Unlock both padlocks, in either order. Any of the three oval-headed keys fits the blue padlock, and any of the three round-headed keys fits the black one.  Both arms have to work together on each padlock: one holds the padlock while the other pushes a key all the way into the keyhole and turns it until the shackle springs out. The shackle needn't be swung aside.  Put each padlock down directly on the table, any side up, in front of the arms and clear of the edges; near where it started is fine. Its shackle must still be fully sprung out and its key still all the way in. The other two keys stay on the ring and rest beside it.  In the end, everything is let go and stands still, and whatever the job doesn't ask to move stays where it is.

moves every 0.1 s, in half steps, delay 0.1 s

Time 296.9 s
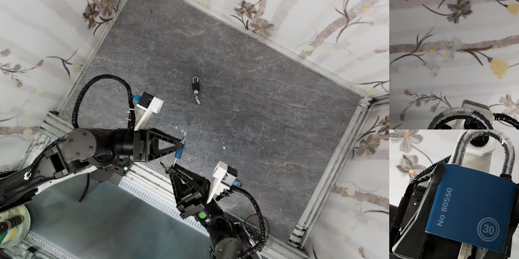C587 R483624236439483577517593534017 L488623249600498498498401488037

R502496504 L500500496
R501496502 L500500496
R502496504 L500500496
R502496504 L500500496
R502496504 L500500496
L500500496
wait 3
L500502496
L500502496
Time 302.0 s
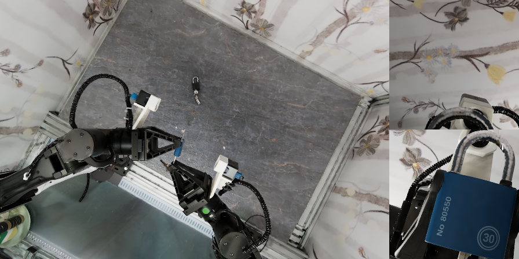C587 R483623237435484574515593534017 L487622250600497500497401487037

R506506503500506500490 L502508492499506503490
R506506503 L502508492499506503490
R506506503 L502508492499506503490
R505506502 L502508492499506503490
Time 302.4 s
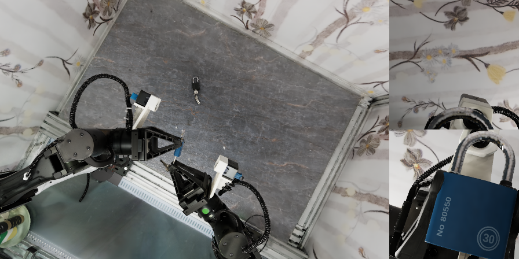C587 R483623237435483574515593534017 L487622250600497500497401487037

R506506503503502505490 L502508492499506503490
R507506505505498509490 L502508492499506503490
R508506507507496510490 L502508492499506503490
R509504509508494507490 L503508494
R508504511502498495490 L503506496
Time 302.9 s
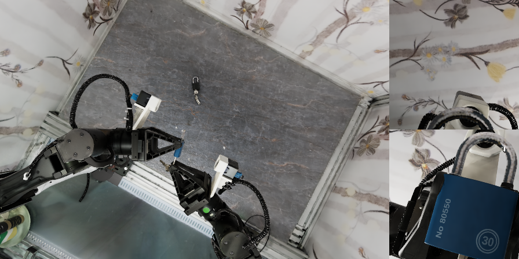C587 R483623237434478572510592538017 L487622249600497499497401487037

R508504511496502484490 L503506496
R509502513489506479490 L503506496
R509502513485508476490 L502506495
R508502514489510488490 L503508494
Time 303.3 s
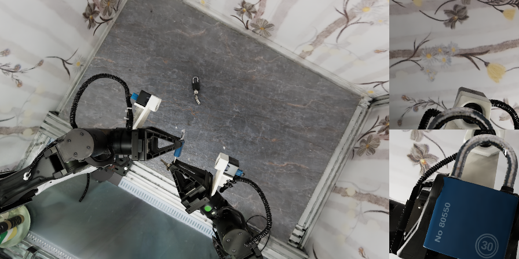C587 R483622238432483572515592536017 L487621250600496500496401487037

R508506514495510498490 L503510494500504504490
R510506515500508504490 L503512494500504504490
R510506515503506505490 L503512494500504504490
R510506515502506504490 L503512494500504504490
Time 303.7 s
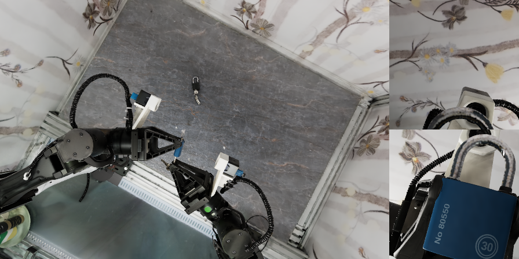C587 R483622238432484572515592535017 L487621250600496500496401488037

R510506515501506502490 L503510494500504504490
R510506515498506501490 L503512494498504505490
R509506513498506501490 L503510494500504504490
R509506513498506501490 L503510494500504504490
R509506513500506500490 L503510494500504504490
R509506513500506500490 L503510494500504504490
R509506513500506500490 L503512494500504504490
R509506513500506500490 L503510494500504504490
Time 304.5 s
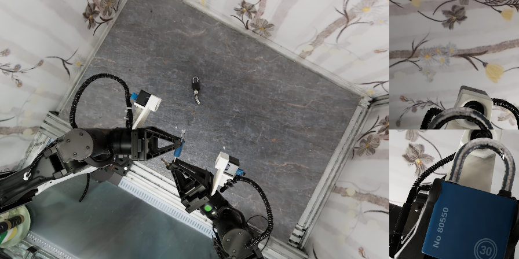C587 R483622239433483572515592536017 L487621250600496499496401488037

R508506511498506501490 L503510494498504505490
R508506511498506501490 L503510494500504504490
R508506511500506500490 L503510494500504504490
R508506511500506500490 L503510494500504504490
R508506511498506501490 L503510494500504504490
R509506513502504504490 L503510494500504504490
R510506515505502509490 L503510494
R511506517505502509490 L503510494
R512506518506502506490 L503510494
R513504520498504496490 L503510494498504505490
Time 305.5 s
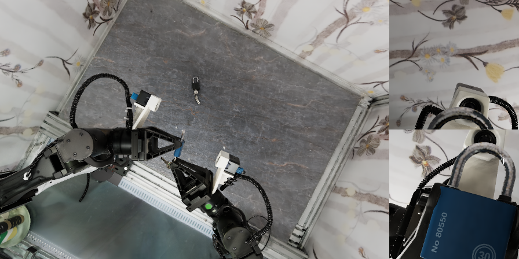C587 R483622239432479570511592538017 L487621250600496500496401487037

R513504520492506489490 L502510492498504505490
R511504521488510486490 L502510492498504505490
R511502521485512485490 L501508490500506504490
R511502521493512490490 L501510490500506504490
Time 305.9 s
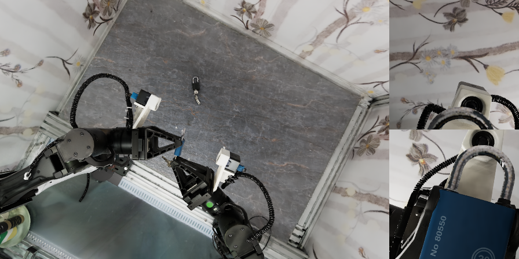C587 R484622240431483571514592536017 L487621250600496501496401488037

R512504523498512496490 L501510490500506504490
R514504522501512502490 L501510490500506504490
R515504524502510504490 L503510489500506504490
R514504522502510504490 L501510490500506504490
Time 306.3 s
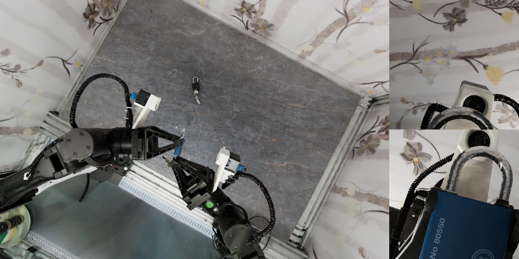C587 R484622240431484571515593535017 L487621250600496501496401488037

R514504522501510502490 L503510489500506504490
R514504522501510502490 L503510489500506504490
R513504520500510500490 L501510490500506504490
R513504520500510500490 L503510489500506504490
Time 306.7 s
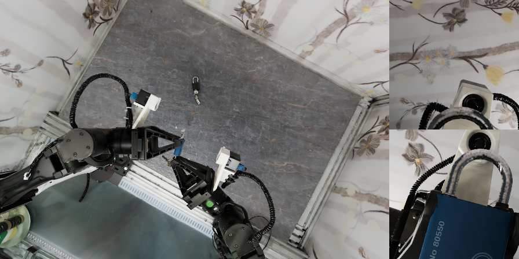C587 R484622241431483571514592536017 L487621250600496501496401488037

R513504520500510500490 L503510489500506504490
R513504520500510500490 L501510490500506504490
R512504518498510501490 L501510490500506504490
R512504518498510501490 L503510489500506504490
R512504518498510501490 L503510489500506504490
R512504518498510501490 L501510490500506504490
R512504518498510501490 L503510489500506504490
R512504518498510501490 L503510489500506504490
R511504517498510501490 L501510490500506504490
R511504517498510501490 L501510490500506504490
R511504517498510501490 L501510490500506504490
R511504517498510501490 L501510490500506504490
R511504517498510501490 L501510490500506504490
R512504518502508504490 L501510490500506504490
R512504518504508507490 L501510490500506504490
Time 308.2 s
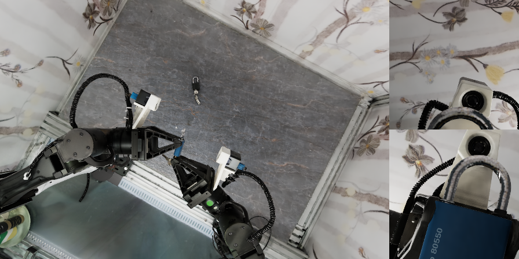C587 R484622241432483571514592536017 L487621250600496500496401487037

R512504518498508501490 L501510490500506504490
R513504520493510490490 L501510490498506505490
R514504522494510494490 L501510490498506505490
R514504522496510497490 L501510490498506505490
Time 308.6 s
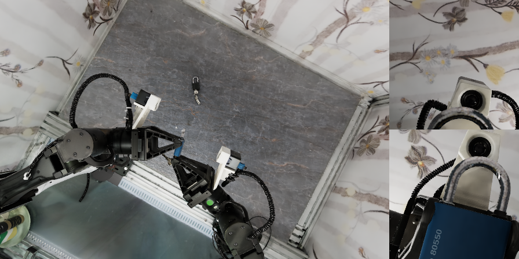C587 R484622241431483571514592536017 L487621250600496500496401487037

R514504522500510500490 L501510490498506505490
R514504522500510500490 L501510490498506505490
R514504522500510500490 L503510489498506505490
R514504522498510501490 L503510489498506505490
R514504522498510501490 L503510489498506505490
R514504522498510501490 L503510489498506505490
R513504520498510501490 L503510489498506505490
R513502520498510501490 L503510489498506505490
R513504520498510501490 L503510489498506505490
R513504520498510501490 L503510489498506505490
R513502520498510501490 L503510489498506505490
R513502520498510501490 L503510489498506505490
R513504520498510501490 L503510489498506505490
R514502522500510496490 L503510489498506505490
R515502524500512491490 L503510489498506505490
R516502525500510500490 L503510489498506505490
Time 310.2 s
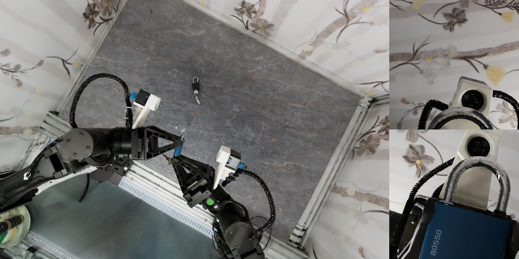C587 R484622242431483570514592536017 L487621250600496501496401487037

R516502525502508508490 L502510487498506505490
R516502525500510504490 L502510487498506505490
R515500524498512501490 L502510487498508505490
R515502524497512499490 L503510485498510505490
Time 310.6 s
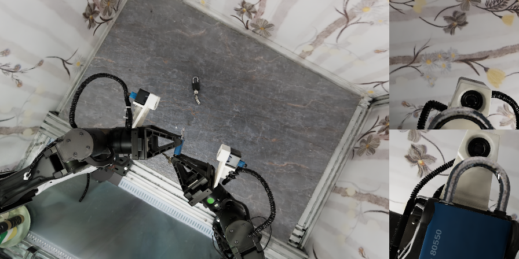C587 R484622242431482570513592536017 L487621251600496502496401487037

R517502523497512499490 L502510483498510505490
R517502523497512499490 L502510483498510505490
R515502524497512499490 L502510483498510505490
R515502524497512499490 L503510485498510505490
R516502521497512499490 L503510485498510505490
R516502521497512499490 L502510483498510505490
R515502524497512499490 L502510483498510505490
R517502523497512499490 L502510483498510505490
R517502523497512499490 L502510483498510505490
R516502521497512499490 L502510483498510505490
R517502523497512499490 L502510483498510505490
R515502524497512499490 L503510485498510505490
R514502522502510512490 L503510485493512490490
R514500522506506528490 L502510483488514474490
R516502521505506527490 L502510483489514476490
R517494518504508520490 L503504480491514484490
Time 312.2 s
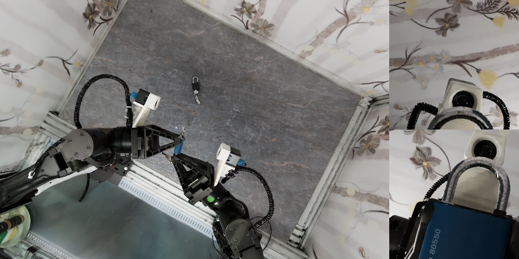C587 R484624243432477569506593537017 L487624252599488503489401489037

R515484515505510513490 L503492476495516491490
R515488515503510510490 L504496473496516497490
R515494515501510506490 L505504475497516499490
R516500516500512504490 L505508477496514502490
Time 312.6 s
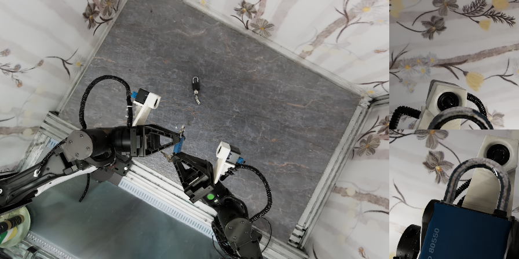C587 R484622243432472568502592540017 L487621252599484503484402489037

R516502516497512504490 L505510477496514502490
R516502516497512504490 L505512477496514505490
R516504516496512502490 L505512477496514505490
R516504516496512502490 L505512477496514505490
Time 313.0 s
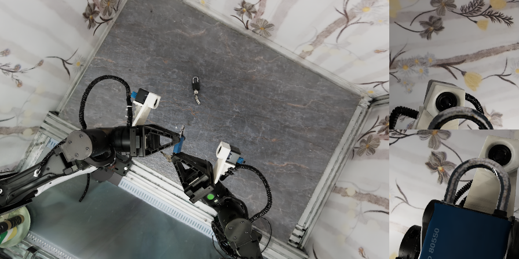C587 R484622243432471568501592540017 L487621252599483503484402489037

R516504516496512502490 L505512477496514505490
R516504516496512502490 L505512477496514505490
R516504516496512502490 L505512477496514505490
R515504515502508517490 L505512477492516489490
R517502514506506533490 L505512477487520473490
R515502515510504544490 L504510478483522461490
R514494513512504552490 L504504478482522455490
R515488510514502556490 L502494474484522450490
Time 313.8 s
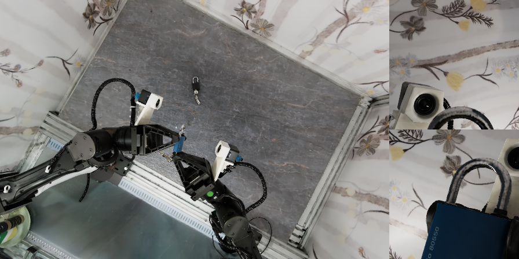C587 R484623243436457564486588545017 L487623252594467502467406495037

R516488509513502557490 L500492470484524450490
R515492508507502542490 L500496470487522464490
R515494510498504526490 L498500471494518481490
R510498510487506498490 L500508475496514493490
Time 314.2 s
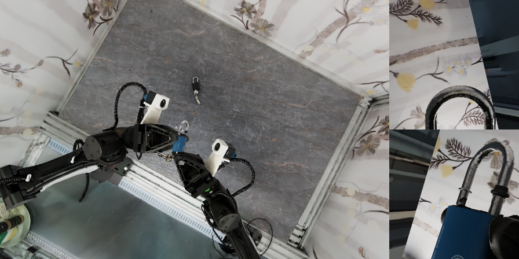C587 R484621242446439558466578552017 L487621251585447499447415502037

R510504515481512478490 L504514482496512497490
R512510518476516463490 L507518487495510498490
R512514523474518453490 L506520490496508500490
R509514525474520448490 L506520494496506500490
